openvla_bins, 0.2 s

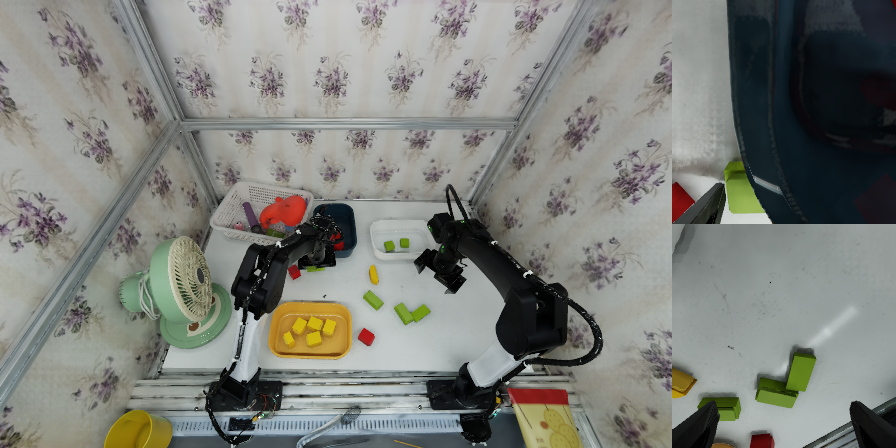R 305 176 854, -1 65 76, 69 55 -46, 89. L -69 150 1007, -3 47 88, 99 -9 8, 77. Camera 889, 1 -64 -77

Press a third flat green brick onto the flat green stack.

128 128 128 128 128 128 254 128 128 128 128 128 128 216
